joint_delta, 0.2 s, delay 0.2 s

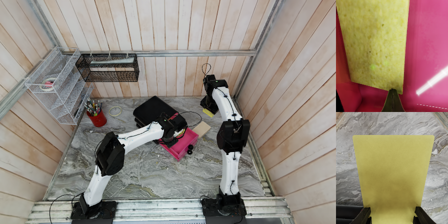R joints 5 126 128 -79 10 48, 474 -302 171, 23 -15 -96, -71 -71 -5, 56. L joints -53 127 109 -60 -15 3, 327 -49 89, 32 0 -95, -77 -59 -26, 0. Camera -123 -49 880, 64 0 -77, -2 -100 -1

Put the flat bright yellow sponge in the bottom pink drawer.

R500500500500500500496 L448489474559502465500
